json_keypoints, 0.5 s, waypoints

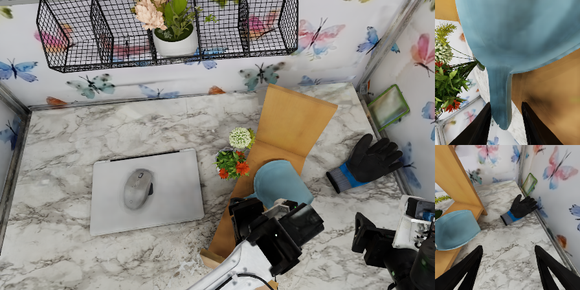R 237 -345 197, 79 -24 -56, -29 -96 0, 85. L 317 -68 111, 63 21 -75, -75 -12 -66, 48. Camera 151 1 767, 47 -6 -88, -12 -99 0
{"right": {"points": [142.1, -316.9, 264.3, 252.1, -294.9, 196.7, 222.2, -395.5, 196.7]}, "left": {"points": [241.9, -93.0, 200.8, 291.6, -71.7, 88.4, 342.4, -63.4, 133.1]}}

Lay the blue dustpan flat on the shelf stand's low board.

{"right": {"points": [142.0, -316.9, 264.4, 252.0, -295.1, 196.8, 222.2, -395.3, 196.8]}, "left": {"points": [228.5, -73.9, 308.1, 271.0, -88.2, 185.1, 345.3, -56.0, 251.6]}}
